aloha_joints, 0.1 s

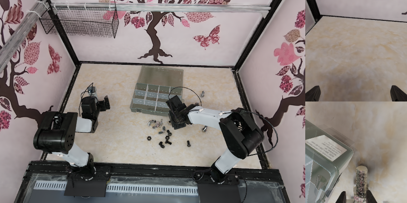R joints 38 95 50 -23 7 107, 285 -110 44, 36 13 -92, -87 -30 -39, 23. L joints 0 89 21 46 -6 -4, 387 321 93, 91 10 -39, 12 -99 1, 88. Camera -161 0 897, 55 1 -83, 3 -100 0
[-0.008, 1.561, 0.365, 0.800, -0.101, -0.077, 1.00, 0.666, 1.660, 0.864, -0.403, 0.122, 1.870, 0.26]

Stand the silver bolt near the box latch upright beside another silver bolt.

[-0.008, 1.561, 0.365, 0.800, -0.101, -0.077, 1.00, 0.652, 1.719, 0.849, -0.357, 0.104, 1.844, 0.26]
